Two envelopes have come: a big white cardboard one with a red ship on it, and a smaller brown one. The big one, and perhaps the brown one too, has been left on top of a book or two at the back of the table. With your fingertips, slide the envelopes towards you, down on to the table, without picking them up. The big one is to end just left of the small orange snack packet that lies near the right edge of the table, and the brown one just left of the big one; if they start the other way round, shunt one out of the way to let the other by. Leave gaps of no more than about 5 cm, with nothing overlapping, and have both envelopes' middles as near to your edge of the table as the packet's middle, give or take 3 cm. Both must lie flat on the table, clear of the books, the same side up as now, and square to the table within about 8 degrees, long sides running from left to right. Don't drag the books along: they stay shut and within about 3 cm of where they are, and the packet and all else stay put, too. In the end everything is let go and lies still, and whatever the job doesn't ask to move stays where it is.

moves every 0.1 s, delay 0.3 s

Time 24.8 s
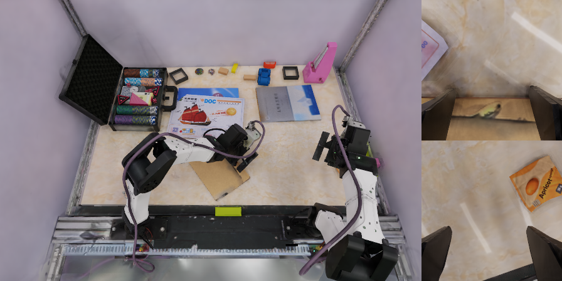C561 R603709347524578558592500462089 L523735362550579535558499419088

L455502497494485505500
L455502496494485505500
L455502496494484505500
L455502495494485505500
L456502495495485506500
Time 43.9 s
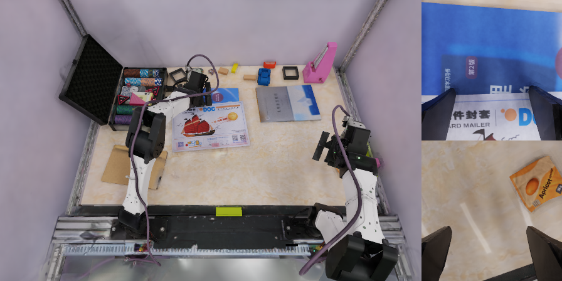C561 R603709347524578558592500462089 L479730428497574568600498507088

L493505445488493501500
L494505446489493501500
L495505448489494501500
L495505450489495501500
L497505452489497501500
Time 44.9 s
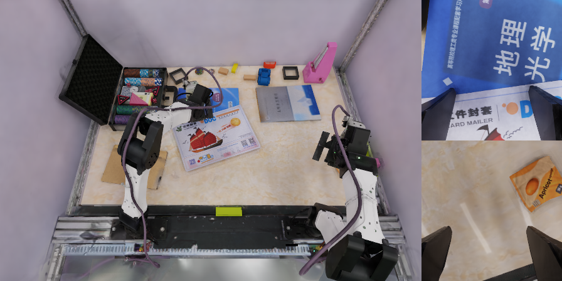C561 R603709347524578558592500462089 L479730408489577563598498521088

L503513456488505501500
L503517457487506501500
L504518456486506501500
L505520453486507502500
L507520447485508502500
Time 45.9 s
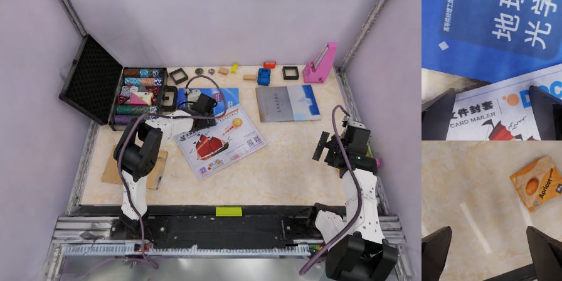C561 R603709347524578558592500462089 L482731399489576564598496521088

L504518448482509502500
L501518452483509503500
L501517451483509503500
L501517450483509503500
L500517449483508503500
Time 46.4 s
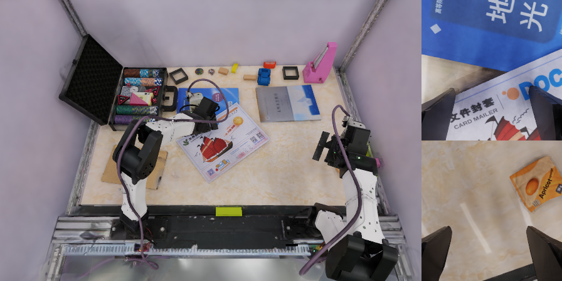C561 R603709347524578558592500462089 L484731396491577563598495521088

L499517451483508503500
L498516454484508504500
L497516457484508504500
L496516458484508504500
L496516459484508504500
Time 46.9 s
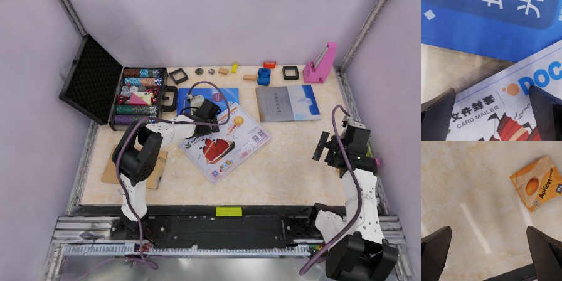C561 R603709347524578558592500462089 L485731393492578562598494520088

L496516459484508505500
L496516459484508505500
L496516459485508505500
L496516459485508505500
L495516459484508505500
L495516459484508505500
L495515459485508505500
L496516459485508505500
L496516459484508505500
L500500500500500500500
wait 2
L500501497
R496500504500499500500 L500496497500501500500
R492500507500498500500 L500490497501501499500
R480500516500495500500 L497478496504500498500
R472499524501493500500 L494467495506499496500
R477497524502495499500 L494465495507499496500
R478493527503496499500 L482460492508495496500
R478490530504497499500 L473454494511491495500
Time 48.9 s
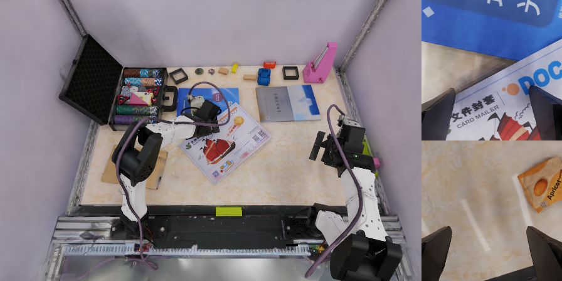C561 R598711350519580557595500468089 L485732392492578562598494520088

R471490535503495500500 L464449495513488495500
R477492528503496500500 L471449501514489495500
R478493528503497501500 L465452505515486496500
R476493528504496501500 L461458503515485497500
R469492533503494501500 L453462497515483498500
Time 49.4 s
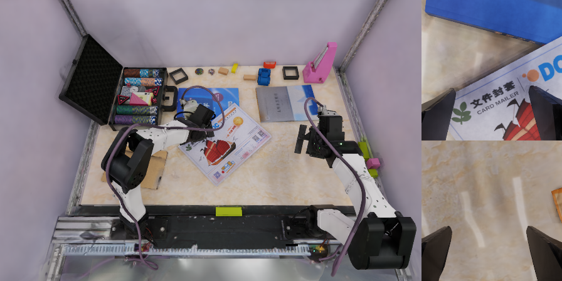C561 R586711359512580558598500480089 L477728385489578561596493526088

R475493528503495501500 L462461501515486498500
R475493528503495501500 L462459503516485497500
R474493529503495501500 L461461503517484498500
R467493534503493501500 L452465498516482498500
R473494528503495501500 L461466501516485499500
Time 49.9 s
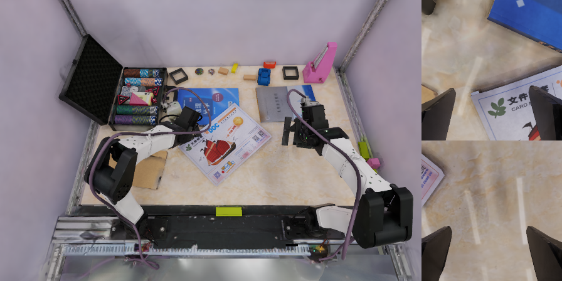C561 R576711368506581559599502488089 L465724382480575563591491540088

R474495527503495502500 L462465502516485499500
R472495527502494502500 L461466502516485499500
R465494533502492503500 L453469498516482500500
R470495527502493503500 L460468501516485500500
R470497526502492503500 L461468501516485501500
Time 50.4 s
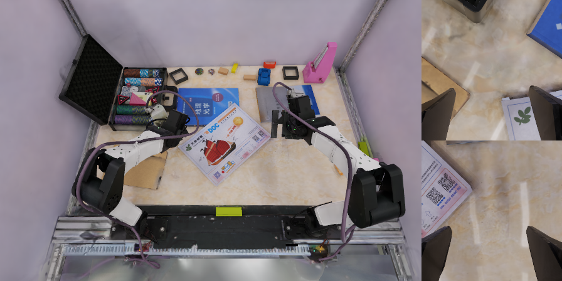C561 R564711378499581559600503497089 L449722378468572561583490555088

R469496525501492503500 L460470501516485501500
R462496531501490504500 L452472498516482502500
R468497525501491503500 L461472500515485502500
R468498523501491503500 L461471501515485503500
R468498524501490503500 L460473501514485503500
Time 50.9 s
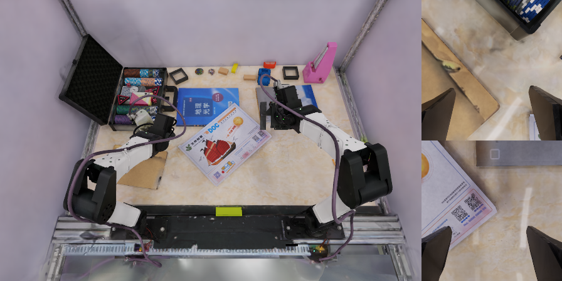C561 R554711388493580559600505505089 L435721374457569558574490567088

R462497530501488503500 L451475497514482504500
R469499523500490502500 L460474499513485504500
R469501521500490502500 L460475500513486504500
R468501520500489502500 L459476500512486504500
R462501525500488503500 L451478496511483505500
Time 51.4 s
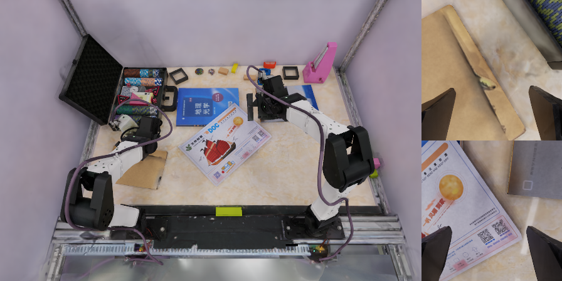C561 R542711399484580558598509515089 L421721370445566551561490579088

R469502518499489502500 L460477498510486505500
R470505516498489502500 L461478499509487506500
R470506516497489502500 L459480498507487506500
R464505523498488502500 L451483496506484506500
R470506515498489501500 L460484499505488506500
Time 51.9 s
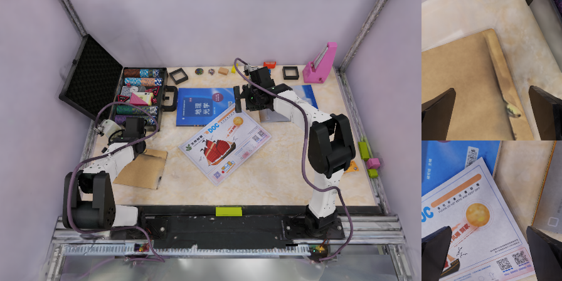C561 R531712408475578557596513524089 L408722367437566541547491588088

R470509512497489501500 L464485501504489506500
R469510512498488502500 L464484504504490506500
R464509520499487503500 L458485504503489506500
R471509514499489503500 L464481507505491506500
R472515510499489502500 L470482510505493506500
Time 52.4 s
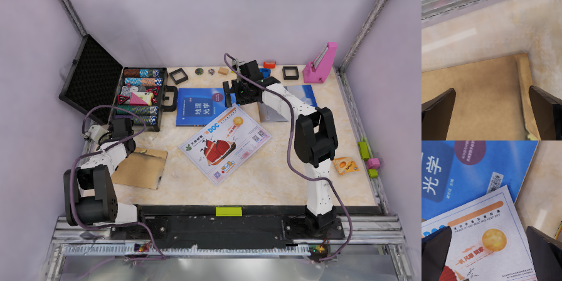C561 R518714419466576555592516535089 L394726362430567524530497595088

R475516507499490502500 L475483512505495505500
R474514511500490503500 L474484512505495505500
R480511507500492502500 L478482512506497505500
R486514501499493501500 L482483513506498505500
R491514498498494500500 L485484515506499504500
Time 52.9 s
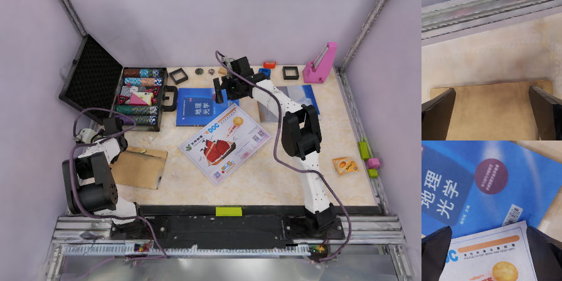C561 R509719426458574553588519543089 L386731360429569513520503598088

R492512498498495500500 L486485516505500504500
R492513499498496500500 L487485515506500504500
R494513497498496499500 L489483516507501504500
R495511497498496499500 L490483516507501504500
R495508497498496500500 L491484515506501503500
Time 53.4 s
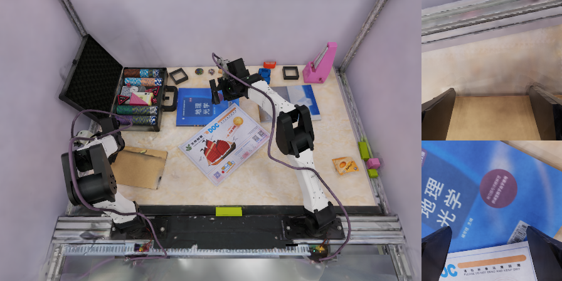C561 R507723427457574551587520545089 L384733359429570509518506598088

R495508497498497500500 L491484514506501503500
R495510496498497499500 L492484512506501503500
R496510496498497499500 L492484510505501503500
R496508496498497499500 L492484510505501503500
R496505497499497500500 L492483510505501503500
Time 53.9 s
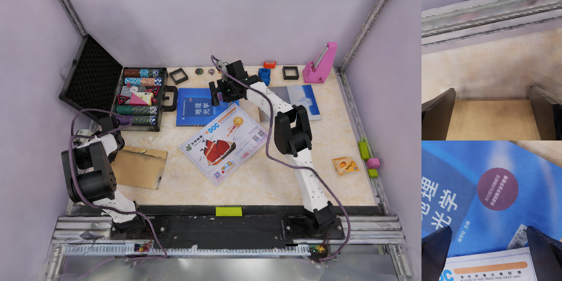C561 R507726427457575549587520545089 L384733360429570509518506598088

R496502497499497500500 L493484510505501503500
R496501497499497500500 L494484510506501503500
R496501497 L496486509506500503500
R496502497 L497488507505500502500
R497503496 L498491504504500502500
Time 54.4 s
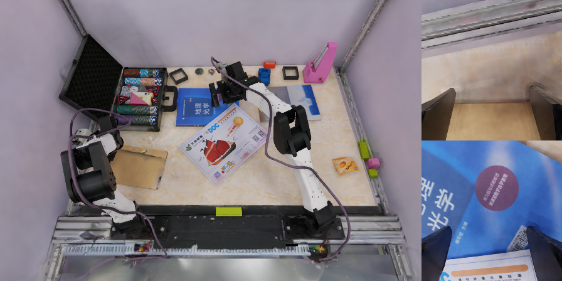C561 R507728427457576549587520546089 L383732362428569511519505598088

R499503497 L499495502
R500502498
L500501498
L501502497
L501502497
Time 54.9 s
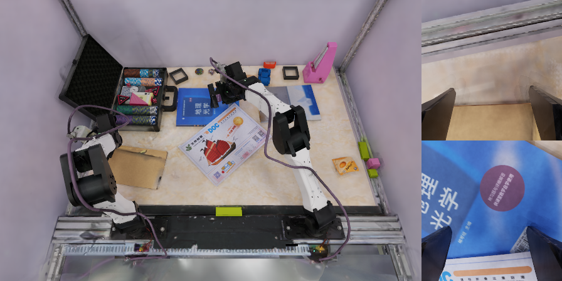C561 R506728426456576547586521547089 L382729364427567514520501598088

L501502497
L501502497
L501502497
L501502497
L500502497
L500502497
R502500498 L500502497
R504500497 L501502498
R509501491498501499500 L500502498
R514501486497501499500 L500502498
R522501478494501498500 L500502498
R529501471491501498500
R532501467490502498500
R535501467489502498500
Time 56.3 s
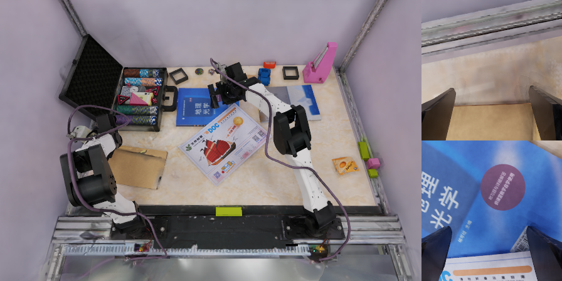C561 R507728424455576546585521548089 L382729363427567514520501598088

R536501467489503497500
R535502468490502496500
R533503468491502496500
R531504469491502496500
R527509474493502497500
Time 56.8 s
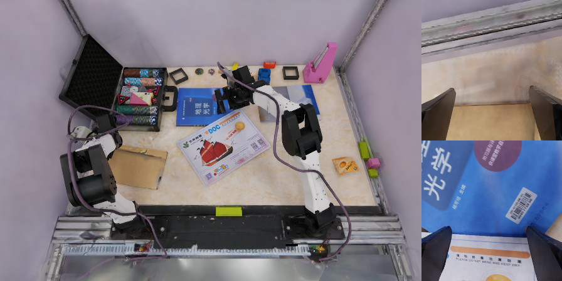C561 R515728415456580540586524546089 L382729363427567514519501598088

R523514478494502497500
R519511481497502498500
R517506484
R521506479
R526506475497503498500
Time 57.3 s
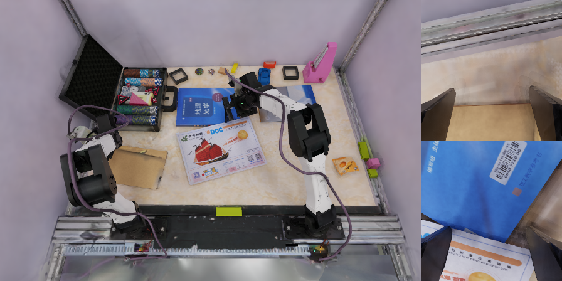C561 R521732408459584536587524544088 L382729363427567514519501598088

R530506469495503498500
R533506465495504497500
R533506463495504497500
R532506462495504497500
R529505466495504497500
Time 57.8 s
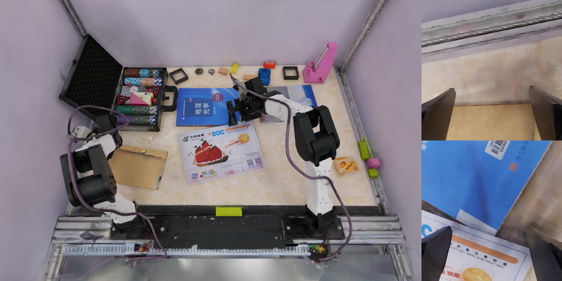C561 R526732402458583537587524543088 L382729363427567514519501598088

R527505470496504498500
R523503475496503498500
R519502478497503498500
R514492485499502499500
R510482489502502501500
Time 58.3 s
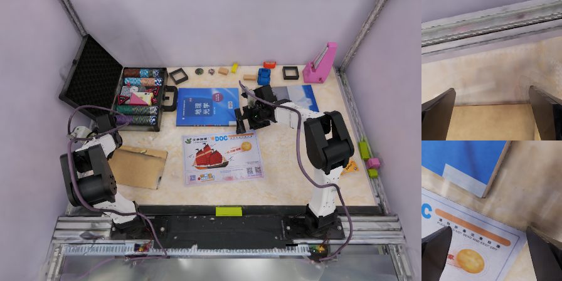C561 R534732392460584537588524541088 L382729363427567514519501598088

R503468489505499502500
R496455489510496503500
R483454484511489502500
R473461478510484501500
R470476475506482499500
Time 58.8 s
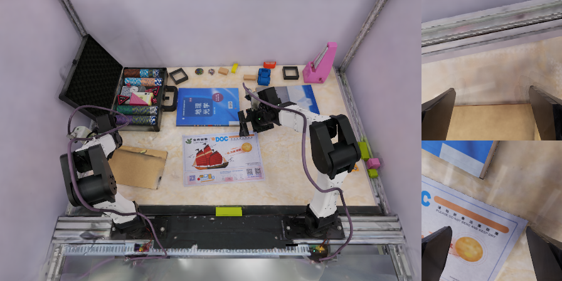C561 R535728389459583538588524541088 L382729363427567514519501598088

R468485473504480497500
R468485475504480497500
R472483481506483498500
R467483481506481498500
R466486479506480498500
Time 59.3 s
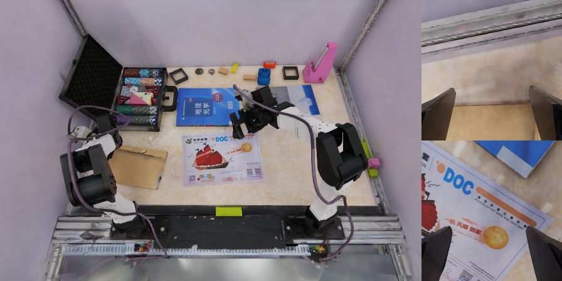C561 R524719382452581535578520560088 L382730363427567513519501598088

R471487482505482498500
R468491480505480497500
R468497478504479496500
R473500481503482496500
R470502478503481496500
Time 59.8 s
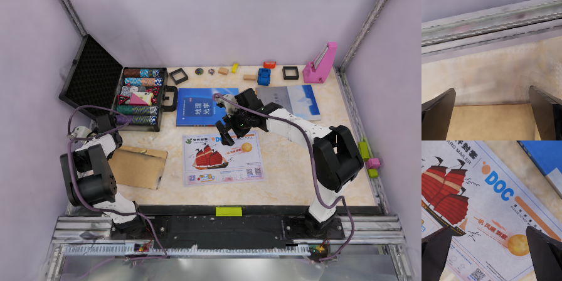C561 R511714375446579528562514578088 L382730363427567513519501598088

R469502477503480496500
R472501481503482497500
R469502479504480497500
R469504477504479496500
R473503481504482497500
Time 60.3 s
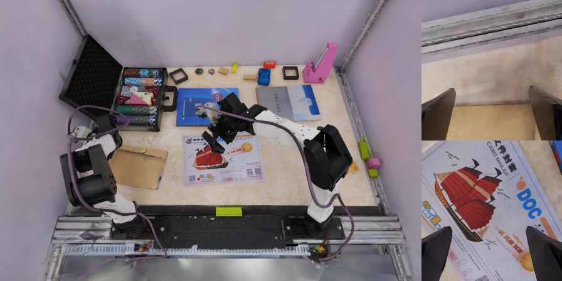C561 R498715367444581518542508591088 L382730363427567513519501598088

R470505478504481497500
R470507477503480496500
R473506481503482497500
R471510479503481497500
R474513478502481496500
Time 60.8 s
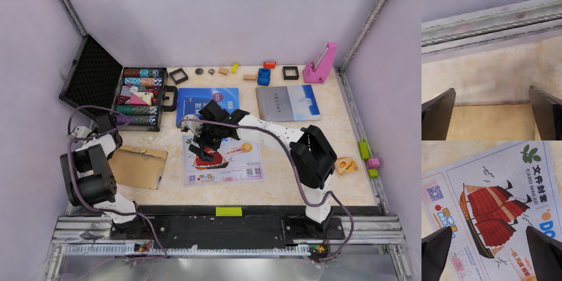C561 R484717359445583508517502598088 L382730363427567513519501598088

R479511482502484497500
R481513484501485497500
R487514485501488497500
R488513488501489498500
R491510490500492498500
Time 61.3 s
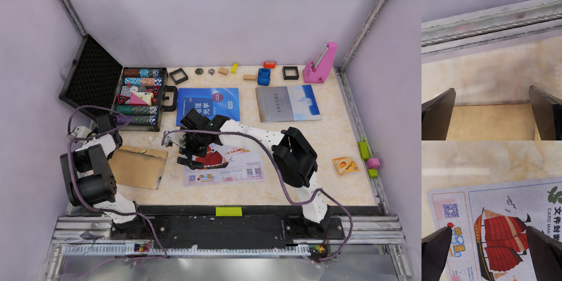C561 R475721353447585500499499600088 L382730363427567513519501598088

R494509492499494498500
R496507495499496499500
R498508495499497499500
R498509495499497498500
R498507495499497499500
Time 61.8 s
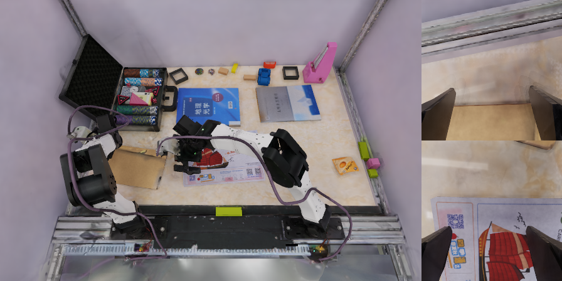C561 R471726351449586496490499600088 L382730363427567513519501598088

R498507495498498499500
R499507495498498499500
R499507496
R499505496
R499503496
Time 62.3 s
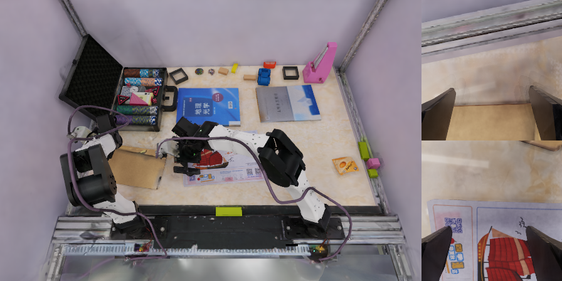C561 R471729351451587495489500599088 L382730363427567513519501598088

R499500496
R499499496
R499499496
R499499496
R499499497
R499500497
R499500498
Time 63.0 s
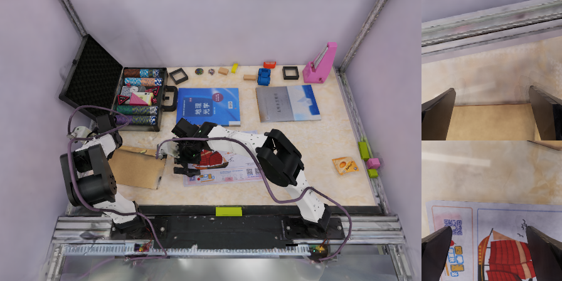C561 R471731351452587494488500599088 L382730363427567513519501598088

hold
hold
hold
hold
R498500504
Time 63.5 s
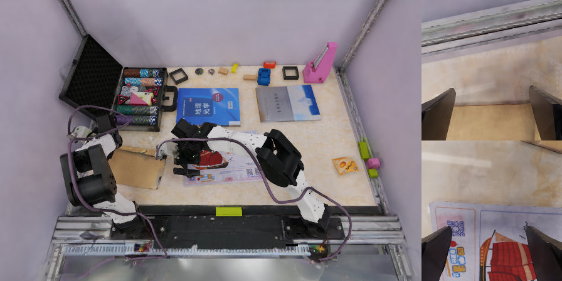C561 R471730350451587493487501599088 L382730363427567513519501598088

R496500508500501500500
R488500518500502502500
R481500527499503503500
R478502536499505504500
R478504540498505504500
R489505532498505502500
R493508526497504500500
R495512520497503499500
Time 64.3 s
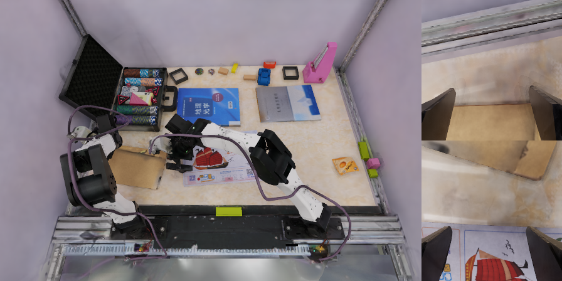C561 R460730360445584495489499599088 L382730363427567513519501598088

R495513514498502500500
R500517508498502499500
R509516504497502498500
R512512505498502498500
R519512505498503498500
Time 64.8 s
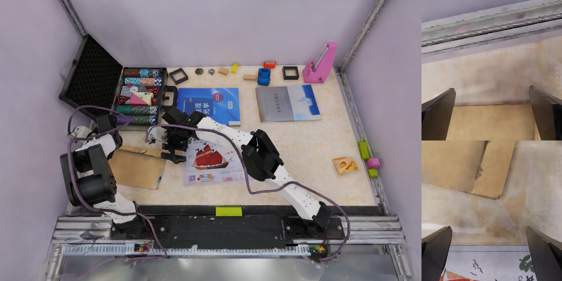C561 R457734366444583495491499600088 L382730363427567513519501598088

R524506507499503499500
R534506507498506497500
R543507509498510495500
R548507510498512493500
R551507512498514493500
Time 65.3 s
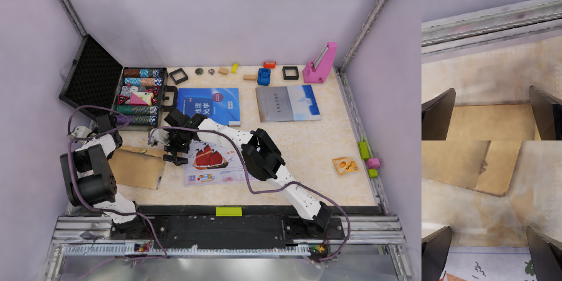C561 R459735365443582494490500599088 L382730363427567513519501598088

R552507513498515492500
R552507513498516492500
R553507512498516492500
R554507511499516492500
R554507507499514492500
